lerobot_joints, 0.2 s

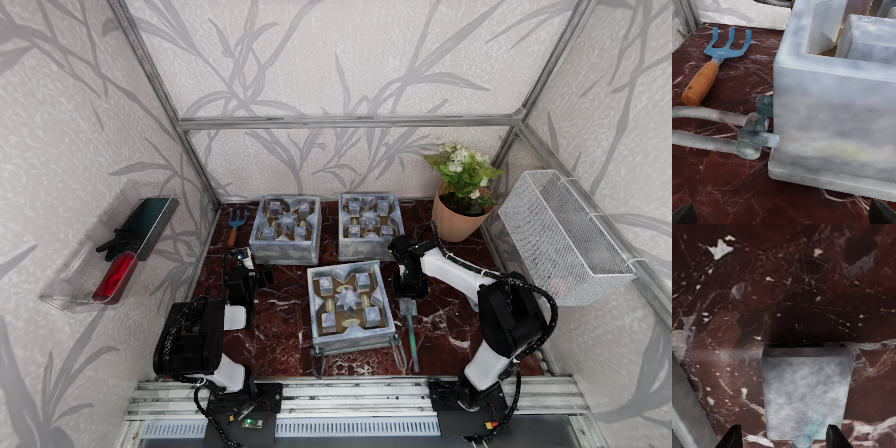R joints 26 100 67 -58 0 28, 271 -171 54, -1 0 -100, -4 -100 0, 43. L joints 4 91 20 46 -3 -4, 380 336 72, 90 11 -41, 14 -99 5, 94. Camera -109 45 896, 63 1 -78, -1 -100 -1
{"right_j1.pos": 26.1, "right_j2.pos": 100.3, "right_j3.pos": 67.3, "right_j4.pos": -57.8, "right_j5.pos": 0.0, "right_j6.pos": 28.4, "right_grip.pos": 46, "left_j1.pos": 3.9, "left_j2.pos": 90.8, "left_j3.pos": 20.5, "left_j4.pos": 46.0, "left_j5.pos": -3.4, "left_j6.pos": -4.0, "left_grip.pos": 100}

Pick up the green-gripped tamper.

{"right_j1.pos": 28.9, "right_j2.pos": 90.2, "right_j3.pos": 56.3, "right_j4.pos": -56.0, "right_j5.pos": 0.0, "right_j6.pos": 31.2, "right_grip.pos": 45, "left_j1.pos": 3.9, "left_j2.pos": 90.8, "left_j3.pos": 20.5, "left_j4.pos": 46.0, "left_j5.pos": -3.4, "left_j6.pos": -4.0, "left_grip.pos": 100}
